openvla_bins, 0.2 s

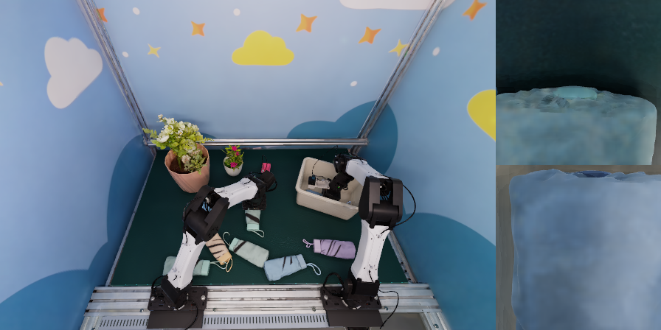R 353 162 991, -29 68 67, 32 -59 74, 50. L 25 193 987, -2 46 89, 100 2 2, 52. Camera 898, 1 -65 -76

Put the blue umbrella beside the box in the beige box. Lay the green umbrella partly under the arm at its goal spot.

128 127 128 128 128 128 180 128 128 128 129 130 127 231
